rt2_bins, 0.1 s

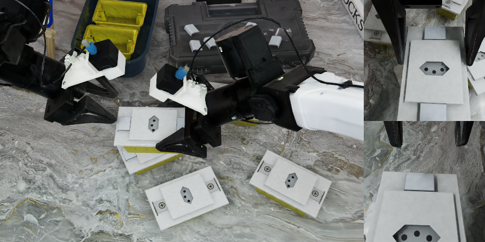R 269 25 138, 2 84 -54, 100 -3 -1, 77. L 280 113 181, 1 -75 -67, -100 1 -2, 43. Camera -110 3 746, 54 -1 -84, -1 -100 1

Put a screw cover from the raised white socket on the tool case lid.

0 128 128 128 127 129 129 153 128 128 128 128 128 128 129
